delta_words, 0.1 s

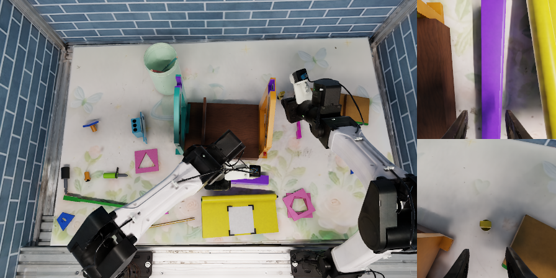R 248 799 341, -24 74 62, 94 3 33, 41. L 30 800 103, 26 97 1, -5 2 -100, 43. Camera 868, -2 97 26, 100 2 0

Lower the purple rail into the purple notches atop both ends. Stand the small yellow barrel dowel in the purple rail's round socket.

R left 1 up 4 away 11 tipaway 3 tipright 1 open 1 L right 2 up 4 near 1 tipright 1 open 1
